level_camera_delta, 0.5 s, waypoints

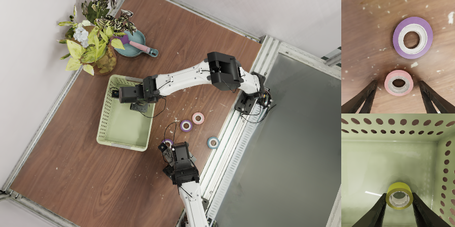R -155 915 201, -37 93 6, 15 0 99, 48. L 24 928 -62, -13 98 13, 72 0 69, 85. Camera 942, 0 99 16, 100 0 0

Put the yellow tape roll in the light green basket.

R500500500500500500517 L499501504500500500441
